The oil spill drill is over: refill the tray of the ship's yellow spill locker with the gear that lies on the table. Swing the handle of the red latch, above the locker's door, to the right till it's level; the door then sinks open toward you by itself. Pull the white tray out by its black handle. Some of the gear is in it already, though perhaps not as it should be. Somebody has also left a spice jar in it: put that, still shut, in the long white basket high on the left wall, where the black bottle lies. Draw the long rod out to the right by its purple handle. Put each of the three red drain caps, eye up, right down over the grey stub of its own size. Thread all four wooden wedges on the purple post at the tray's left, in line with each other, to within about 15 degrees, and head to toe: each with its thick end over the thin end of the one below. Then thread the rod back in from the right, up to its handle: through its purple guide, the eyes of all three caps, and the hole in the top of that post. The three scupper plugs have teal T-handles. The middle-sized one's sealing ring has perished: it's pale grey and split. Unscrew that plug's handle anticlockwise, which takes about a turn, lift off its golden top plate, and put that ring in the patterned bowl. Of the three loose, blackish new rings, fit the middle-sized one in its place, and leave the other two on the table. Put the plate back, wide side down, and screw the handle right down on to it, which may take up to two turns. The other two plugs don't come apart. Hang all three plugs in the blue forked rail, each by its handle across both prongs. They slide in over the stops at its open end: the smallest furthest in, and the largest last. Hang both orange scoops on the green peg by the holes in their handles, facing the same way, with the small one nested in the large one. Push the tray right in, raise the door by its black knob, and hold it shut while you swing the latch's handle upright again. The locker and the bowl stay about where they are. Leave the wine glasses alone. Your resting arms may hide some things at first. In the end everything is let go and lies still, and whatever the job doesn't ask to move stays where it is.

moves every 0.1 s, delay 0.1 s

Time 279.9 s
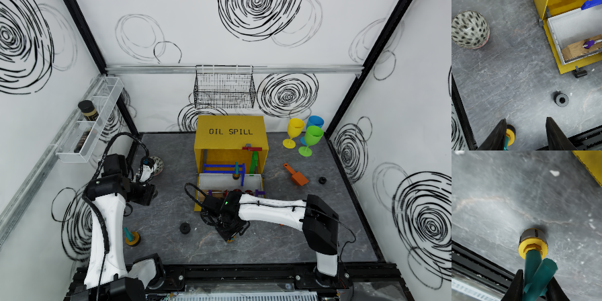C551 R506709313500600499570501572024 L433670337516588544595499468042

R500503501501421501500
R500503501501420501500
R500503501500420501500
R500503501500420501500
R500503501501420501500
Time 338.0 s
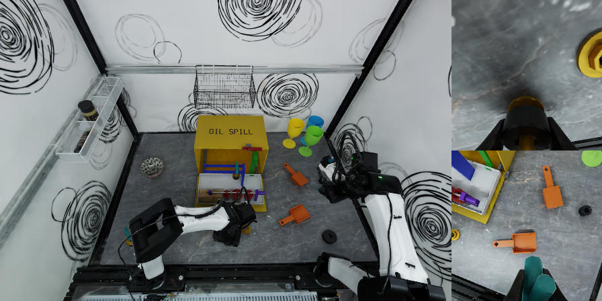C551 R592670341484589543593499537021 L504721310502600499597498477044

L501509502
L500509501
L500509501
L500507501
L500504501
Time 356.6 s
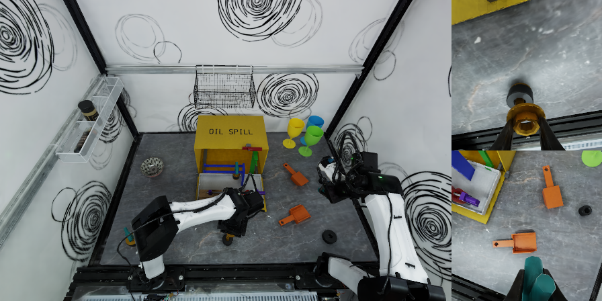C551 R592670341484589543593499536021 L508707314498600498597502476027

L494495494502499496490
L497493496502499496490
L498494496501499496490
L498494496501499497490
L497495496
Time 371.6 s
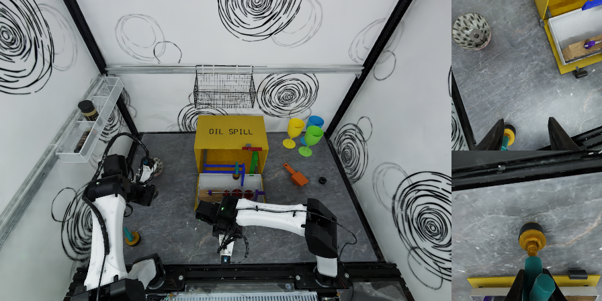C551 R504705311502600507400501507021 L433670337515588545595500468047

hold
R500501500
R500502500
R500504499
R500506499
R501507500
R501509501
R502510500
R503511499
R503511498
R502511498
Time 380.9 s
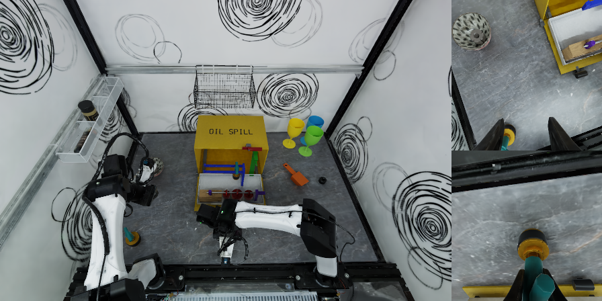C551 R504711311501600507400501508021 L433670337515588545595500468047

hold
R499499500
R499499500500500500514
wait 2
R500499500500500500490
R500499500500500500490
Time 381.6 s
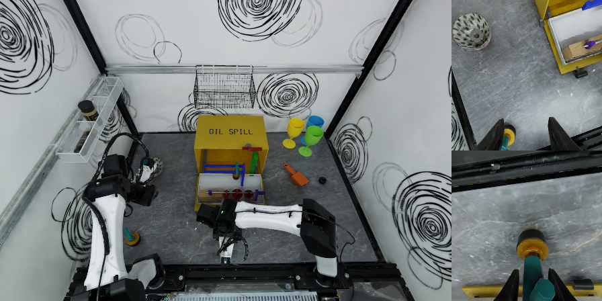C551 R504711311501600507400501508031 L433670337515588545595500468047

R500499500500500500494
hold
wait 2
R500499500500523501500
R500499500500547503500
R500499500500567504500
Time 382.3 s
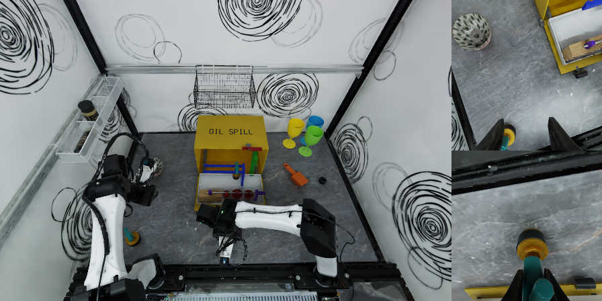C551 R504711311501600507401500517024 L433670337515588545595500468047

R500499500500577505500
R500499500500582505500
R500499500500584505500
R500499500500586506500
R499499500501587506500
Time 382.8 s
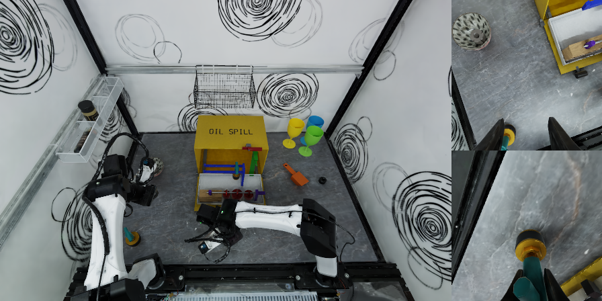C551 R504711311502600507443495582024 L433670337515588545595500468047

R499499500501587506500
R499499500501587506500
R499499501501587506500
R499499501501587506500
R499499502501588506500
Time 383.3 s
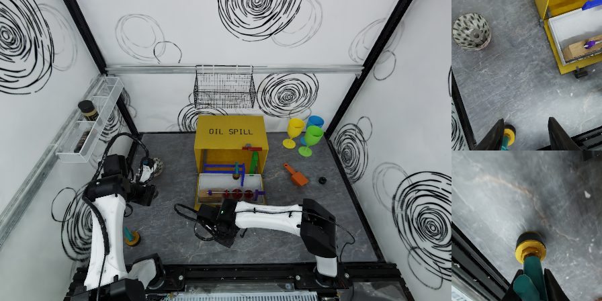C551 R504711311502600506551494586024 L433670337515588545595500468047

R499499502502587505500
R499499502502587505500
R499499503502587505500
R499499503502588505500
R499499504503588505500
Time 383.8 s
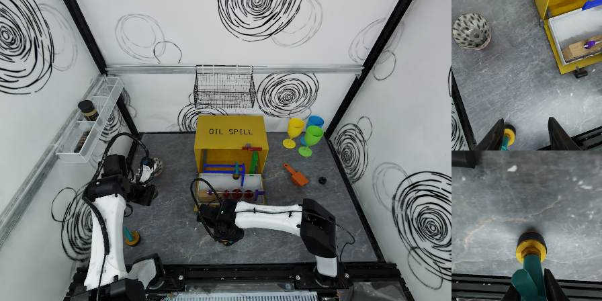C551 R504711310502600504600498500024 L433670337515588545595500468047

R498499503503564504538
R498499504502540502538
R498499504502521501520
R498499504502511501500
R498499504502506500500
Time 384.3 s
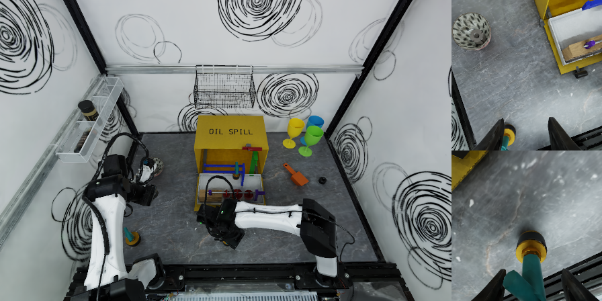C551 R504711310501600504581501441061 L433670337515588545595500468047

R498499504503503500500
R498499504502480499519
R499498504502457498519
R499498505502439497519
R499499504502429496510
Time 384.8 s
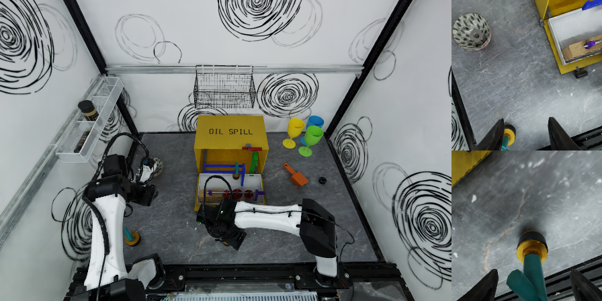C551 R504711310501600504589501454082 L433670337515588545595500468047

R499499504502423496505
R500498504501421496500
R500499504501420496500
R500499503501419495500
R500499502501418495500
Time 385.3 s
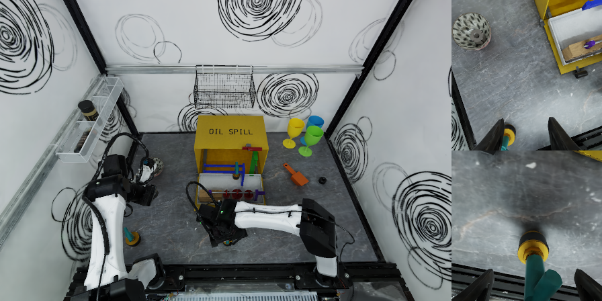C551 R503711310502600504592497539089 L433670337515588545595500468047

R500499502501418495500
R499499503501418496500
R499499503501419496500
R499499502501418496500
R499499502500418496500
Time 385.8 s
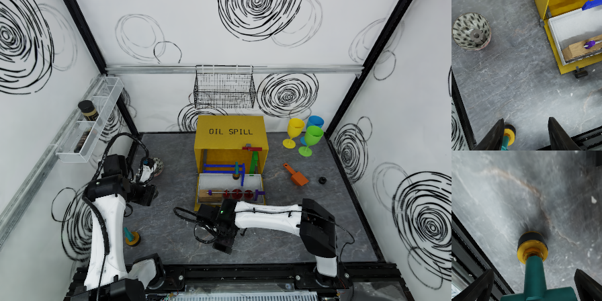C551 R504711310502600505523494597089 L433670337515588545595500468047

R499499502500418496500
R499499501500419496500
R498499501500419496500
R498499500499419496500
R498499500499440497500
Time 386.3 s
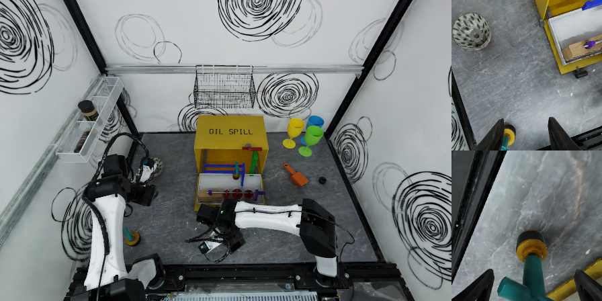C551 R504711311503600507436497577089 L433670337515588545595500468047

R498499500500461499500
R498499500500478500500
R498499500500487500500
R498499500500492501500
R498499500500494501500
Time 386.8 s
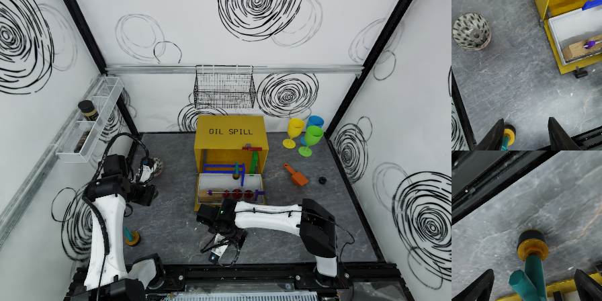C551 R504711311502600507412499547089 L433670337515588545595500468047

R498499500500496501500
hold
hold
hold
hold
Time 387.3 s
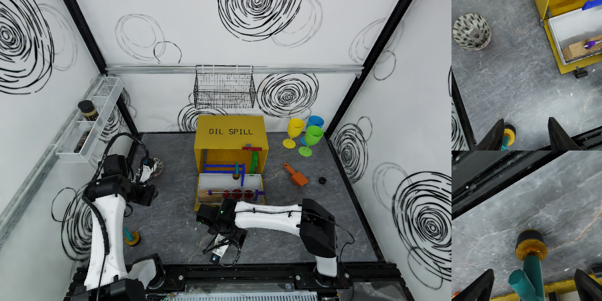C551 R504711311502600507409499542089 L433670337515588545595500468047

R501498501500501500481
R502497502499501500481
R502497501500501500460
R502497501500500500460
R501497501500500500469
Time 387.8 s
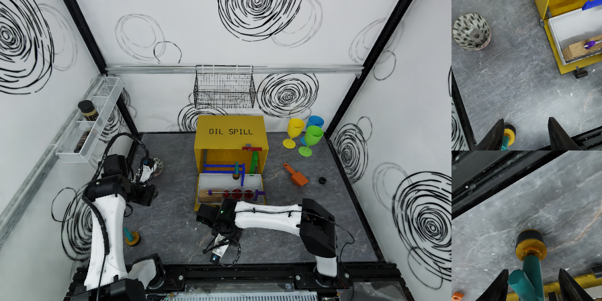C551 R504711311502600507409498542046 L433670337515588545595500468047

R502497501499501500488
R501497501
R501497501
R501497500
R501497499
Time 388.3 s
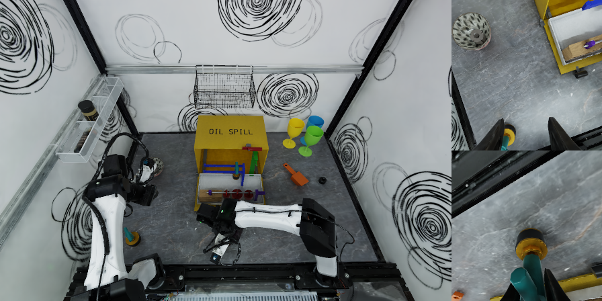C551 R504711311502600507409499542025 L433670337515588545595500468047

R500497499500522502500
R500498499500543503500
R500498499501561505500
R499498499501570505500
R499498499501575506500
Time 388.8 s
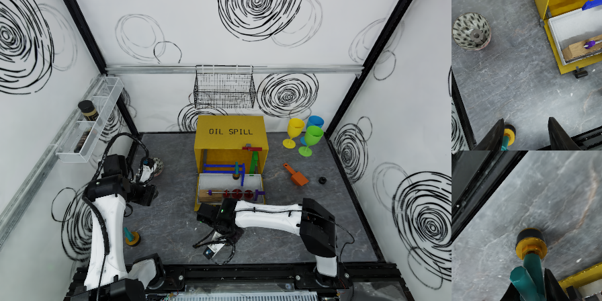C551 R504711311502600507425497566025 L433670337515588545595500468047

R499498500501577506500
R498498500501578506500
R498498500502579506500
R498498500502579506500
R498498501502580507500
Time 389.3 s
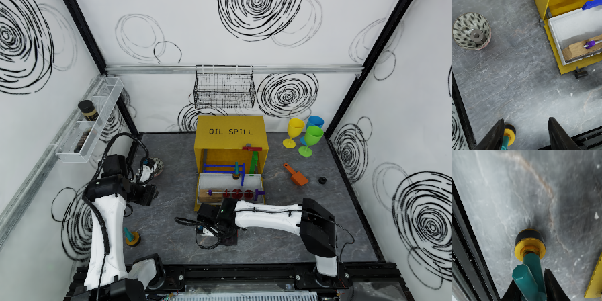C551 R505711311503600506504494600025 L433670337515588545595500468047

R497498501502580506500
R497498501503580506500
R498498502503580506500
R497498502503579506500
R497498502503579506500
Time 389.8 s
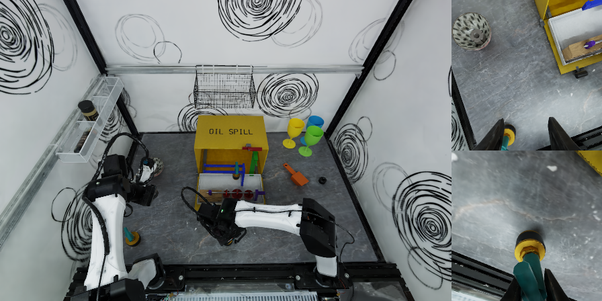C551 R504711311503600504588495548025 L433670337515588545595500468047

R497498502503579506500
R497498502503580506500
R497498503504580506500
R498498503503558504537
R498498503503537503537
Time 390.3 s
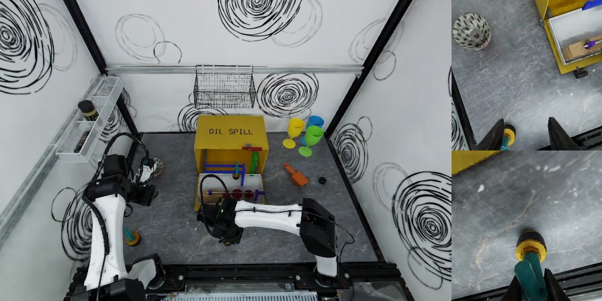C551 R505711311502600504591499459034 L433670337515588545595500468047

R498498503503519502519
R498498503503511501500
R498498503503506501500
R498498503503504501500
R499499503502481500519
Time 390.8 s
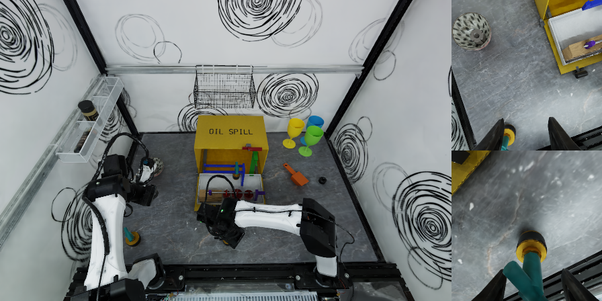C551 R504711311502600504580501439061 L433670337515588545595500468047

R499499503502458498519
R499499503502439497519
R499499502502429496510
R499499503501424496505
R500499503501421496500
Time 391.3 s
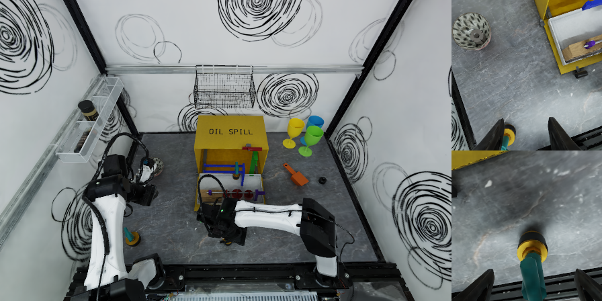C551 R504711311502600504599499485088 L433670337515588545595500468047

R500499503501420496500
R500499502501419496500
R500499502501418496500
R500499502501418496500
R500499501501418496500
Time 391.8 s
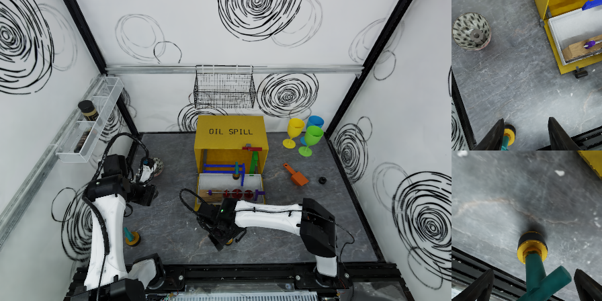C551 R504711311502600505572495570088 L433670337515588545595500468047

R500499501500419496500
R500499501500419496500
R500499500500419496500
R500499500500418496500
R500499500500418496500
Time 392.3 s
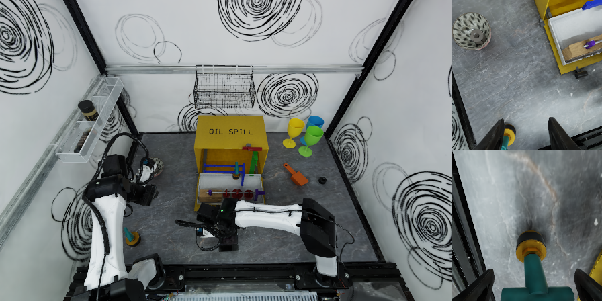C551 R504711311502600506486495599088 L433670337515588545595500468047

R499499499499418496500
R499499499499419496500
R499499499499440497500
R499499499499462499500
R499499499500479500500
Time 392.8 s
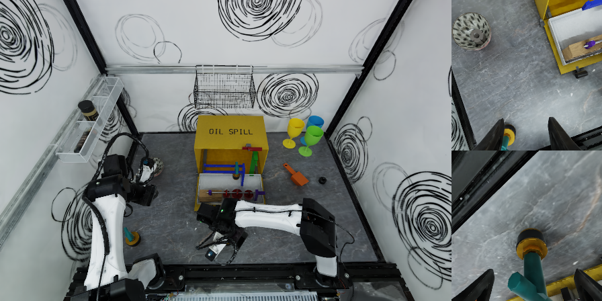C551 R504710311503600507419498559088 L433670337515588545595500468047

R499499499500487500500
R499499499500492501500
R499499499499494501500
R499499499499496501500
hold
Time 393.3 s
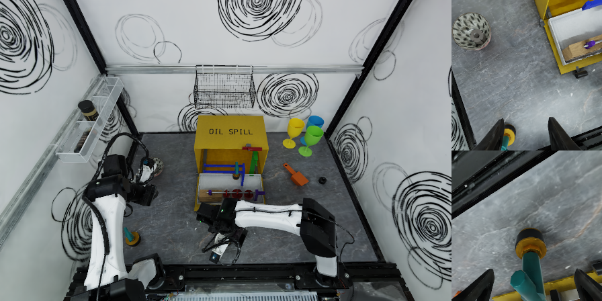C551 R504710312502600507410499544088 L433670337515588545595500468047

hold
R501500498
R501501498
R501502498
R502502499
